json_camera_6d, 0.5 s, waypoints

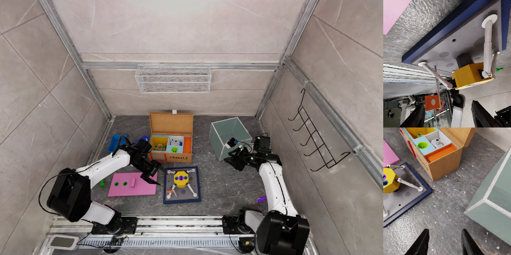R 186 149 798, -61 6 79, 61 -60 52, 39. L -152 257 803, 63 64 43, 51 -77 38, 56. Camera 905, 1 -65 -76
{"right": {"position": [0.186, 0.149, 0.798], "rotation": [-0.505, -0.798, -0.329, 0.612, -0.600, 0.515], "gripper": 0.039}, "left": {"position": [-0.152, 0.257, 0.803], "rotation": [-0.577, 0.020, 0.816, 0.513, -0.768, 0.382], "gripper": 0.056}}

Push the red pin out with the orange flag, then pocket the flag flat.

{"right": {"position": [0.186, 0.149, 0.798], "rotation": [-0.504, -0.799, -0.328, 0.613, -0.599, 0.516], "gripper": 0.040}, "left": {"position": [-0.133, 0.287, 0.776], "rotation": [-0.454, 0.390, 0.801, 0.377, -0.731, 0.569], "gripper": 0.056}}
